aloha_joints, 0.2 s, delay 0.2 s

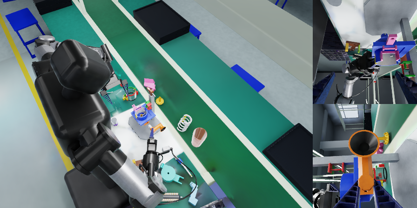R joints -26 -53 88 -79 -50 -59 -8, 293 -94 120, 65 76 -4, -4 -2 -100, 22. L joints 5 72 -7 -132 102 60 -29, 213 138 232, 0 -68 -73, 100 2 -2, 103. Camera 26 -536 1228, 29 45 -84, 83 -55 0
[0.090, 1.261, -0.118, -2.305, 1.786, 1.039, -0.508, 0.99, -0.453, -0.921, 1.540, -1.384, -0.865, -1.029, -0.133, 0.21]

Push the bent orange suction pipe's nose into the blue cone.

[0.090, 1.261, -0.118, -2.305, 1.786, 1.039, -0.508, 1.00, -0.446, -0.900, 1.534, -1.389, -0.871, -1.026, -0.145, 0.08]
